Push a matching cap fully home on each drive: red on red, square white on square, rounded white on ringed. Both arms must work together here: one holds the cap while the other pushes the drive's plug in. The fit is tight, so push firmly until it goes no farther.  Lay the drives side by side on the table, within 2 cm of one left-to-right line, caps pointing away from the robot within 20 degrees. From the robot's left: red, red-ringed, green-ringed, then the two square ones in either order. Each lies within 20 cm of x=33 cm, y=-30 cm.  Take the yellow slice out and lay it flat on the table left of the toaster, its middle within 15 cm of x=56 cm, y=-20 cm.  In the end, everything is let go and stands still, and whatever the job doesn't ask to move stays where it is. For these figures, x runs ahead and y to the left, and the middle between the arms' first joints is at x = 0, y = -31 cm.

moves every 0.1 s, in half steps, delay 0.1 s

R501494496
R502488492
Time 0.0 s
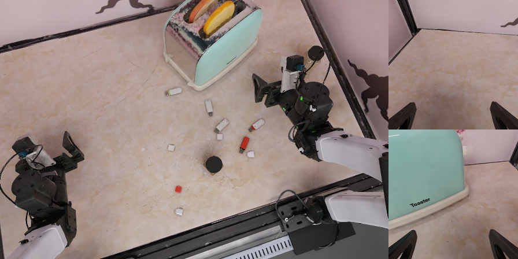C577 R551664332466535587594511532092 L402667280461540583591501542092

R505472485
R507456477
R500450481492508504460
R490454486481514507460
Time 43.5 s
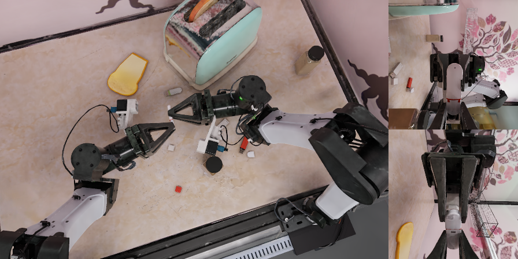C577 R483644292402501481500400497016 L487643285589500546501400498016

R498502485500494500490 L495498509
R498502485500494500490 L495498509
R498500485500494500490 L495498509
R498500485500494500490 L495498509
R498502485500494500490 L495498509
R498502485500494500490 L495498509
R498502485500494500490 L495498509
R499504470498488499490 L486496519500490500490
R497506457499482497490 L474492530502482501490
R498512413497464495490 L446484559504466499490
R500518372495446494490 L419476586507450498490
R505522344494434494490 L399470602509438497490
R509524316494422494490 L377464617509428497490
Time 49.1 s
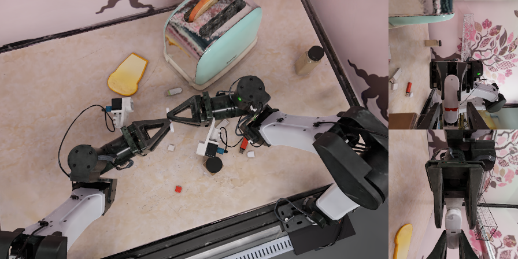C577 R483643291402502480499400495016 L484642286587499550501400496033

R493510508457506484490 L454500439497498510505
R477520505429508473490 L477500438495496517505
R456532499403514461490 L505520437489492530500
R445534495388518455490 L515544438484488539500
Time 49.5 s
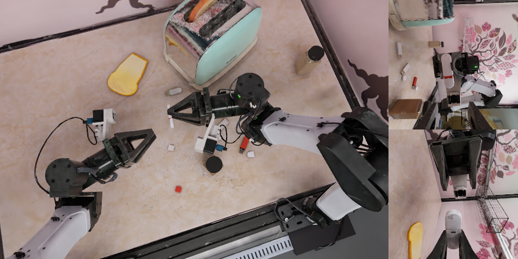C577 R482645293401506484492401514016 L476640279584502554505400496037

R439542487380522450490 L520576435476486551500
R443550486374528446490 L518602435470486562500
R446560485374536442490 L508616427470488575500
R447566481375540438490 L497622415469492585500
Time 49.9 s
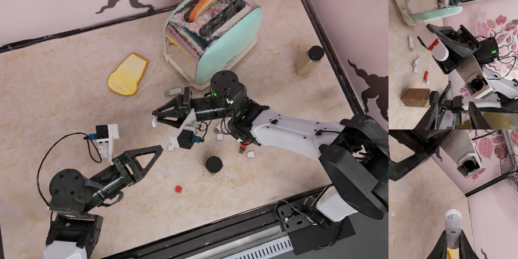C577 R473648292403520488476426562016 L481641270579521557526404498037

R450572478378546434490 L485622401473502594500
R456582474380550429490 L473614391475508601500
R465596466382558423490 L461604383479518609500
R471602459387562420490 L450598378482526612500
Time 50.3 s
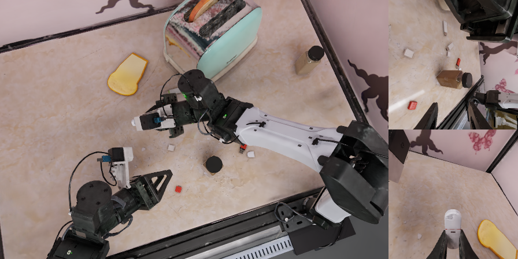C577 R463652289409540491479475595016 L483654256565555553563422504037

R480598452394570418490 L436586383487532613500
R484592451402574417490 L423572390490534612500
R493586450413580416490 L421550412496532599500
R500582448422582415490 L421532431500530588500
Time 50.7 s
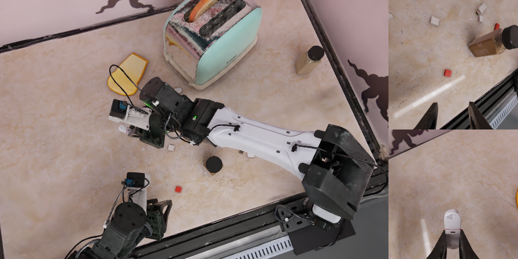C577 R456660283425565491510524597016 L480664239539583541592461491037

R509578446435584414490 L429520453502522566500
R515576444445584416490 L441510467503516551500
R528574446457582417490 L456504480502508534500
R536574446465582418490 L468502488499504523500
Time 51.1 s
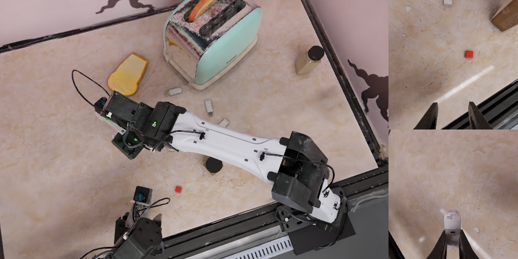C577 R451665276448585494554539575016 L473667232519590539597489478037

R550576447476578421490 L477500493500502515500
R560576448484574424490 L482500492499500510500
R572584451489560429490 L486500491498500508500
R571586461494550437490 L486500491498500508500
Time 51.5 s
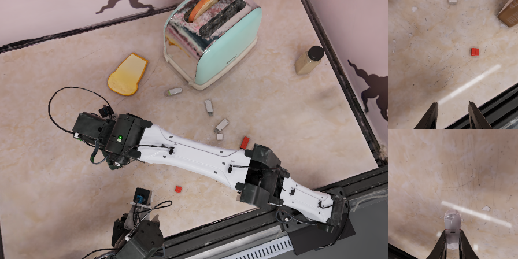C577 R452670269473596497585525547016 L471667232514591539597494478037

R567584475495534450490 L490498493498502506500
R553576483496520461490 L493498496
R537562489496510474490 L497498497
R524554491496506480490
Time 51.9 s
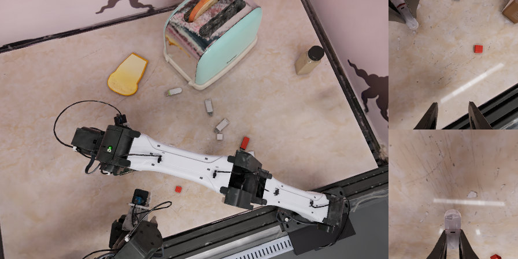C577 R458679266492600498594508533016 L470667231512591539597497477037

R519548491497504484490
R518548491497502484490
R518546491497502484490
R518546489497500484490
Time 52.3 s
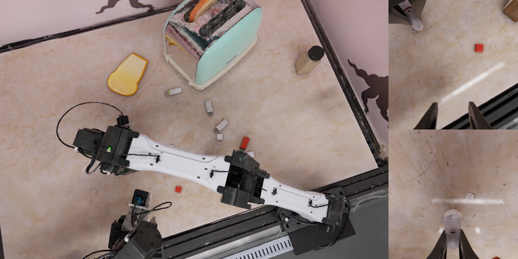C577 R459681266495600498595506531016 L470667231512592538597497477037

R516542490498500487490
R516534490497500489490
R515532492497500489490
R513530492497500489490
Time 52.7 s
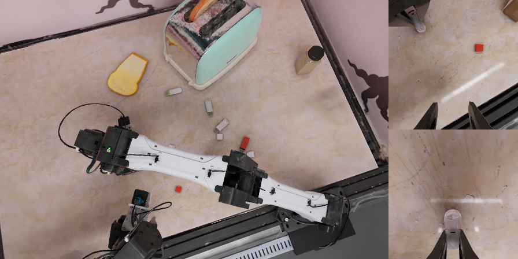C577 R460683266497600498595504531016 L470667231512592538597497477037

R511528491499500491490
R511526491499500491490
R511520493498500493490
R506514494
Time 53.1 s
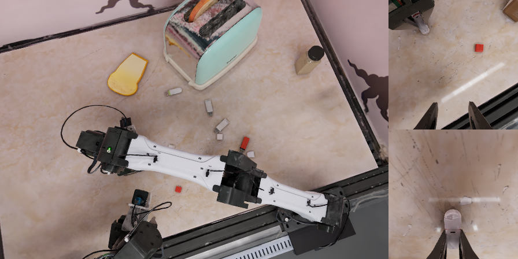C577 R461685266499600497595502531016 L470667231512592538597497477037

R504510495
R503508497
hold
hold
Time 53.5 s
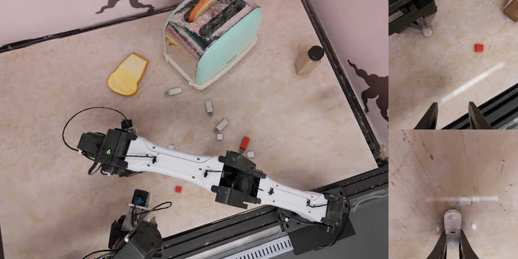C577 R461687265501600497595500531016 L470667231512592538597497477037

hold
R498500499500500500520 L507502504
R498500499500500500520 L513504511
R497492501499500502516 L532510525500504500500
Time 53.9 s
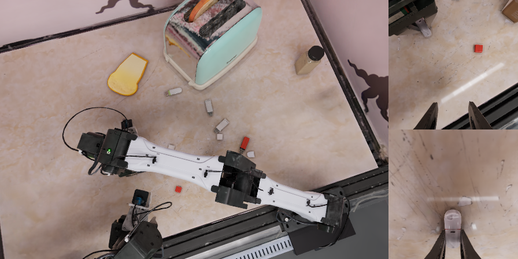C577 R461687265501600497595500531027 L470667231512591539597497477038

R497482501501500503500 L546516535497506501500
R493468502502500507500 L556522543500508500500
R491452503503500511500 L561524546501510498500
R486418506505502518500 L551518537504508495500
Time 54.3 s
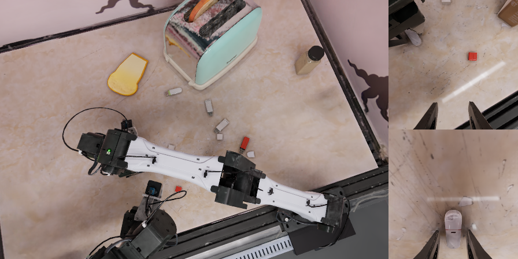C577 R461687265501600497595500531034 L476670236511592537597499474038

R483384507507502525500 L542514528504506495500
R493362517507506530506 L527506515502504494500
R504352526509510530506 L515504507
R534372538509518526500 L508504502
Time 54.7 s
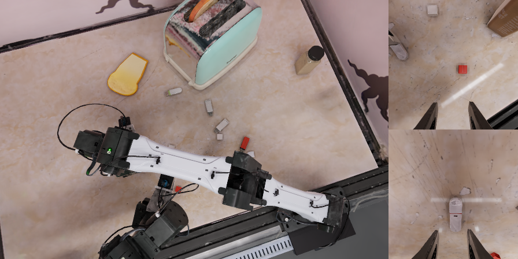C577 R461678265495600498595505530038 L482672240514591538596498471038

R551398550507524523500 L503506499
R577426562507532519500 L501506498
R583438568509534519500 L501506498
R591448564510536520500 L501506498
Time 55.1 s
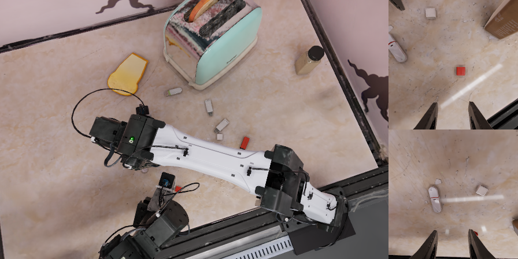C577 R473667270493600500598507519040 L482672240514591538596497471038

R596452562512538523500 L501504498
R605460558514540523500
R611468560514540521500
R617480555514542521500
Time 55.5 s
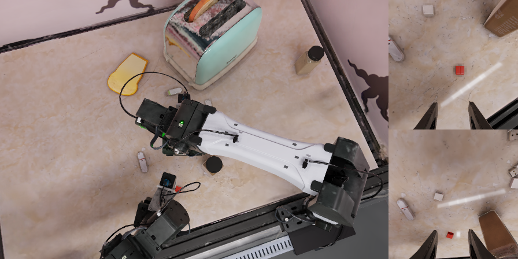C577 R494665277491600503600509500040 L482672240515592537595497470038

R620492552515542519500
R622506545515542519500
R620514544515540517500
R604524537514536515500
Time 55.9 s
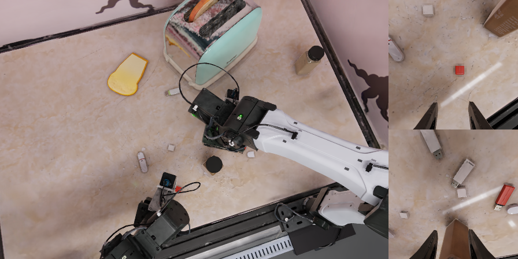C577 R518669282490599507597511478040 L483672240515592537595497470038

R587530529513530512500
R557536520509520505500
R538538514504514501500
R514528515503506499500
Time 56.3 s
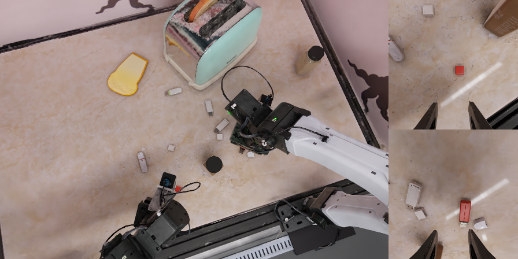C577 R534677283492599509592511463040 L483672240515592537595497470038

R507526511499504497500
R503514509
R501502509
R501494511505502504500
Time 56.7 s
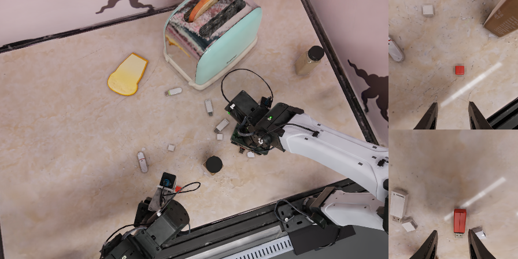C577 R535681283494600506592507461040 L483672240515592537595497470038

R501494511505502504500
R501494509505502504500
R501494509
R502494507
R500492506
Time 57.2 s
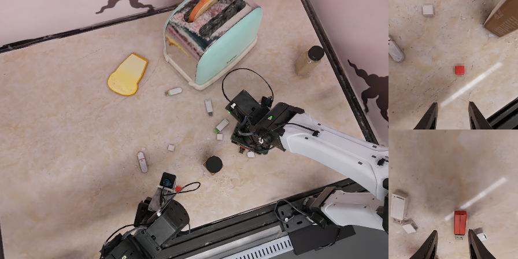C577 R535681284494600507591508460040 L483672240515592537595497470038

R499492504
R499492504
hold
hold
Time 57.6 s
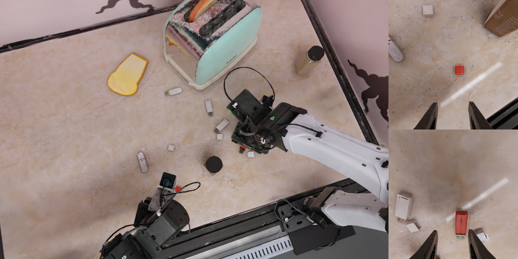C577 R535680284493599508591510460040 L483672240515592537595497470038

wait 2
R501506498499500497500
R501510496497500497500
R500514494495498494500
R500518492494498494500
R504526489490498491500
R506532487489500488500
R506532487489500488500
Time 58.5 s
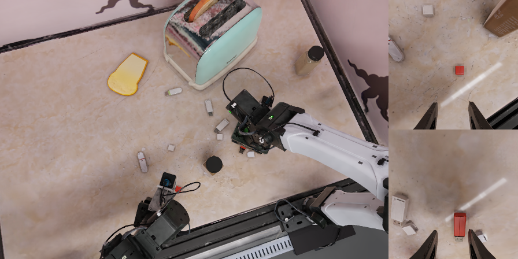C577 R536682284495600507591507460040 L483672240515592537595497470038

R506530489490500491500
R505522491492500493500
R503518490494500494500
R502516492494498494500
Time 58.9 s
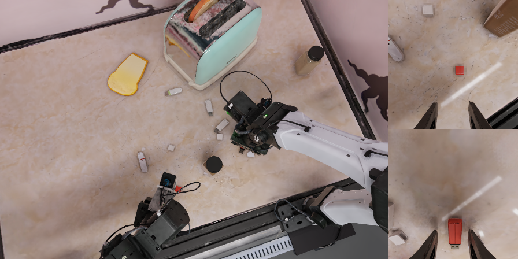C577 R537685283498600504591503460040 L483672240515592537595497470038

R500514492495498494500
R502512494495500496500
R499510496
R500510494
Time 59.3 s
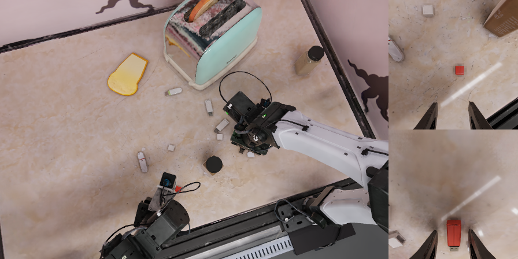C577 R537686283499600503592502460040 L483672240515592537595497470038

R498508493
R499508496
R499504496
hold
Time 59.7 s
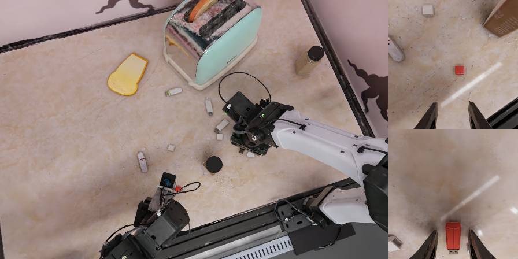C577 R537687283500600502592501460040 L483672240515592537595497470038

hold
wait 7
R499502497500500500466 L508500509503500499500
R498504499500500500466 L517500520503500497500
R496504501502500501483 L538500546509500492500
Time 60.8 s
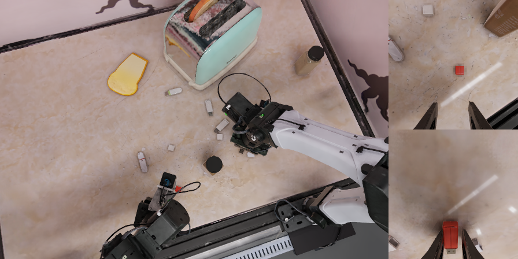C577 R538687282502600501592499460020 L483672240514592537595497470038

R494504505501500503491 L558498569514502488500
R491494508505500506491 L554516561511502491500
R488484511507500511491 L542532547503502497500
R479460519515498517490 L523534526500502500500
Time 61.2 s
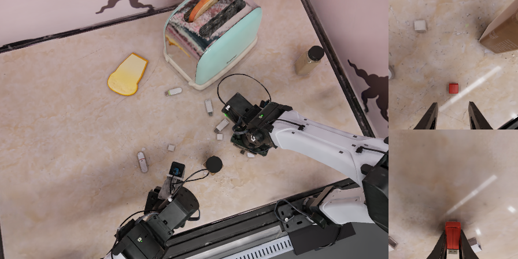C577 R538687282503600501591498460016 L488676247515591538596496471038

R473438525522498524490 L512528514497502501500
R452416533532502544490 L510510507
R436406538536504559490 L509502505
R408416540532506579490 L509498505
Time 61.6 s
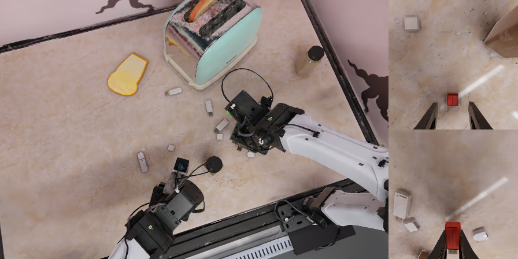C577 R534679284489599509591513460016 L489680249513592536596498471038

R387430540526504592490 L509498505
R371434543523498600490 L508498502
R364424547524494604490 L508498502
R363402549527488607490 L508500502
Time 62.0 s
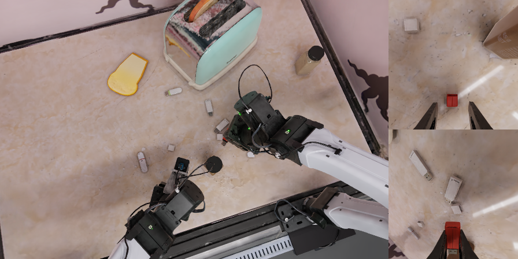C577 R520673286454587518578549461016 L490680249513592537596498471038

R366384546531482608490 L506500502
R380374536532476606490
R392368525535470603490
R405360514538464598490
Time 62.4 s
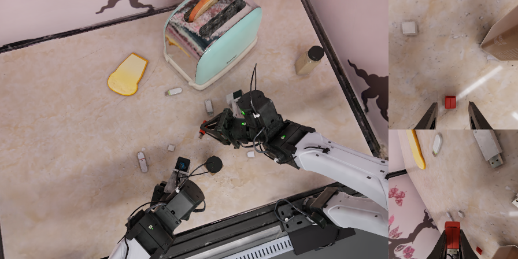C577 R503666290420558518551580468016 L490680249514592537595497470038

R414354507542460595490
R435362499543462583490
R452374491544464575490
R471386491540472559490
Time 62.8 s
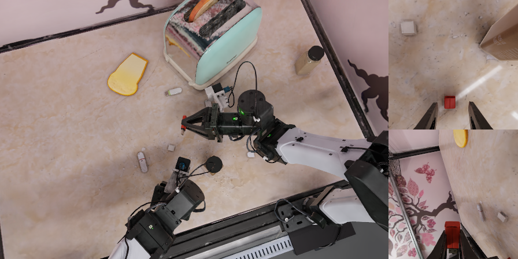C577 R490657290403525506523595481016 L490680249515592537595497470038

R483400493537480549490
R492412498530488537490
R495426503526494529490
R498440506523496522490
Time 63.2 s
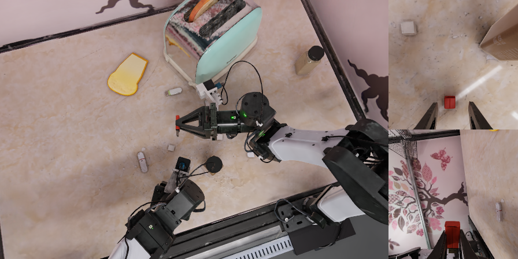C577 R488650288400509498509599489016 L490680249515592537595497470038

R500448508520498517490
R500454508518500516490
R501458509519500514490
R501462509517502514490
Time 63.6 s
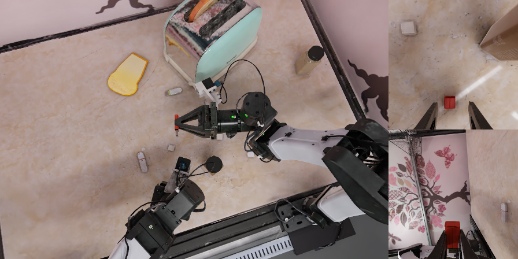C577 R487648288400505497505600492016 L490680249515592537595497470038

R501470509513502511490
R503478505508502507490
R501486503505500504490
R502492501
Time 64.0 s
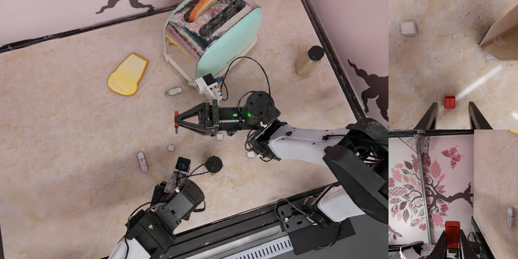C577 R487644289400501497501600497016 L490680249515592537595497470038

R500494500
R501496498
R501496498
hold
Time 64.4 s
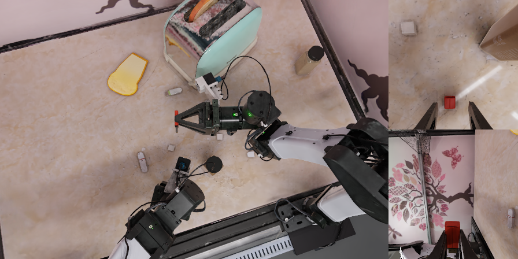C577 R487644289400500497500600498016 L490680249515592537595497470038

hold
hold
hold
hold
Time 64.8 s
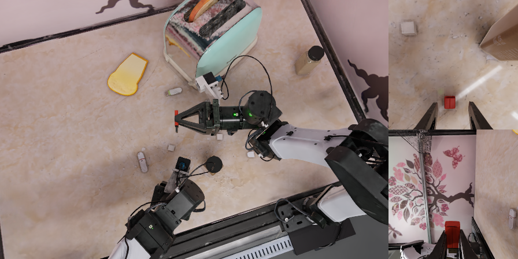C577 R487643289400500497500600499016 L490680249515592537595497470038

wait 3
L499506497
L498510493499500504500
L499514491
L497518491498502506500
L495524490498500508500
L491530489495500509500
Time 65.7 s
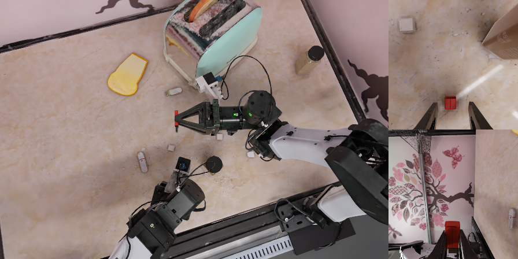C577 R487643289400500497500600498016 L490681249513592536595498470038

L491530489495500509500
L491528489495500509500
L492520491498500508500
L494516492
